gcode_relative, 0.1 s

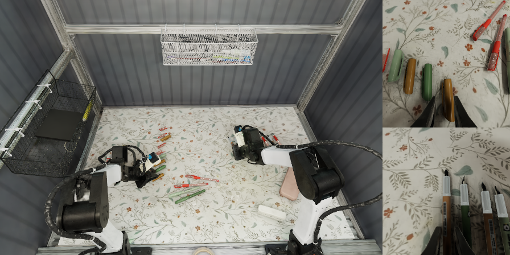R 445 -166 18, 62 20 -76, 30 -95 -1, 19. L 312 218 36, 33 -65 -69, -88 -47 1, 25. Camera -134 61 877, 64 -1 -77, -2 -100 -1

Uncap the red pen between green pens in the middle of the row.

T1 G91 G1 X-3.2 Y1.5 Z10.3 A-0.1 B0.3 C1.5 S24.5
T2 G91 G1 X1.0 Y-1.3 Z5.5 A0.3 B-1.0 C-3.0 S25.6
